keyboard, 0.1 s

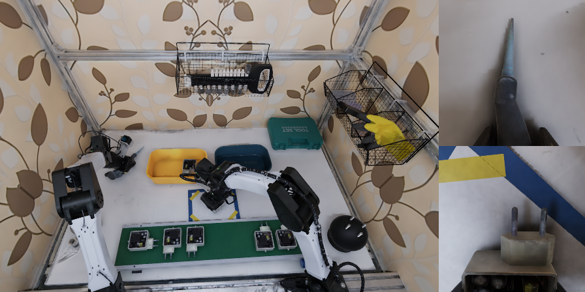R -5 842 431, -11 99 11, 71 0 70, 59. L -395 851 630, 25 79 56, 92 -2 -38, 38. Camera 867, 1 76 65, 100 -2 0

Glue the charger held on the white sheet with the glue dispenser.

R> x41 L> d1 r1 w2 x38
